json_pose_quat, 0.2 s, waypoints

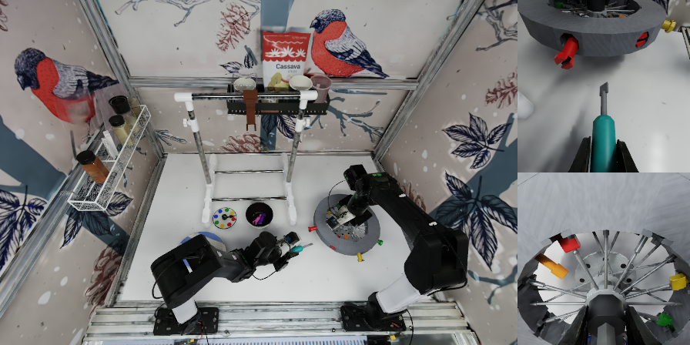R 298 -260 131, 2 0 -100, 86 52 2, 32. L 207 -59 70, 29 -84 -46, -94 -34 5, 21. Camera -93 87 894, 63 -2 -77, -1 -100 1
{"right": {"position": [0.298, -0.260, 0.131], "rotation": [0.009, 0.492, 0.870, 0.008], "gripper": 0.032}, "left": {"position": [0.207, -0.059, 0.070], "rotation": [0.315, 0.707, -0.479, 0.415], "gripper": 0.021}}

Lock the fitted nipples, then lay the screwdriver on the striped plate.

{"right": {"rotation": [0.008, 0.492, 0.871, 0.007], "gripper": 0.000}, "left": {"position": [0.224, -0.043, 0.087], "rotation": [0.361, 0.677, -0.522, 0.372], "gripper": 0.000}}
